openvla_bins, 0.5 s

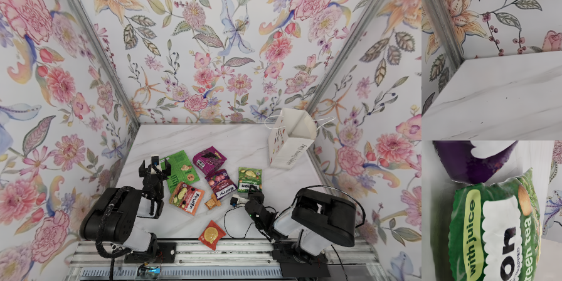R 206 248 798, 0 -47 88, -1 -88 -47, 35. L -275 104 781, -28 -69 67, 94 -5 34, 94. Camera 799, 0 -64 -77

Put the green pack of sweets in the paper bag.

128 128 128 128 127 128 96 128 128 128 128 128 128 255
